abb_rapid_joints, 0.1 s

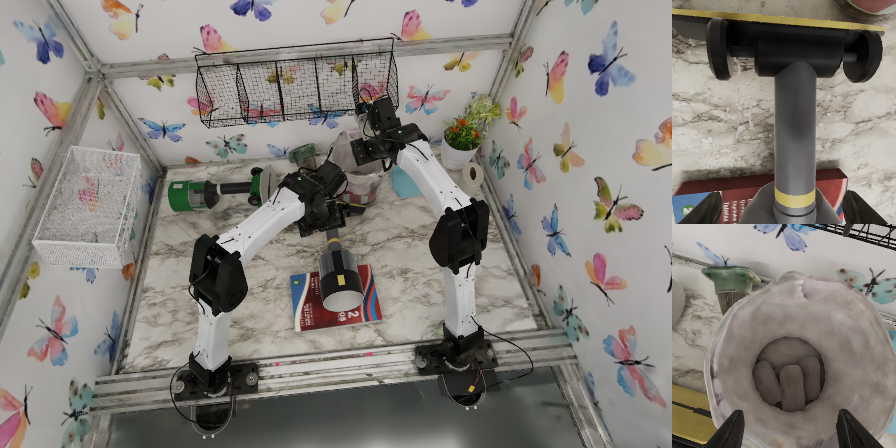R joints 19 120 123 -51 1 0, 525 -131 243, 64 21 -74, 31 -95 0, 59. L joints -43 118 111 -67 -3 -49, 338 0 155, 24 -15 -96, 8 -98 17, 71. Camera -187 3 970, 54 -4 -84, -10 -100 -2
T_ROB_R: MoveAbsJ [19.2,119.7,122.6,-50.6,0.9,-0.4], vmax, fine, tool0;
T_ROB_R: g_MoveTo 59.4;
T_ROB_L: MoveAbsJ [-43.1,117.7,111.0,-67.5,-2.9,-49.1], vmax, fine, tool0;
T_ROB_L: g_MoveTo 71.5;

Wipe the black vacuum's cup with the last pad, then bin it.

T_ROB_R: MoveAbsJ [19.1,119.7,122.4,-50.5,0.8,-0.3], vmax, fine, tool0;
T_ROB_R: g_MoveTo 60.0;
T_ROB_L: MoveAbsJ [-43.5,115.7,111.7,-70.9,-3.1,-49.4], vmax, fine, tool0;
T_ROB_L: g_MoveTo 71.7;
